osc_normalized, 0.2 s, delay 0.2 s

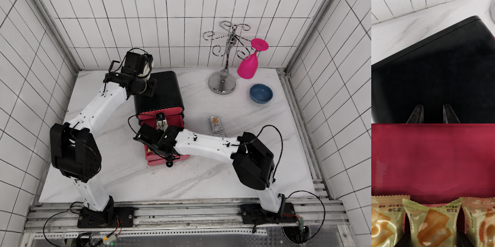R 267 86 90, 49 8 -87, 17 -98 1, 46. L 469 149 201, 60 -19 -78, -31 -95 0, 22. Camera -109 22 884, 50 -2 -86, -3 -100 1

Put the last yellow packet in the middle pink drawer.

[-0.048, -0.012, 0.156, -0.003, -0.012, 0.001, -0.02, 0.000, 0.000, 0.000, -0.011, 0.000, -0.007, 0.53]
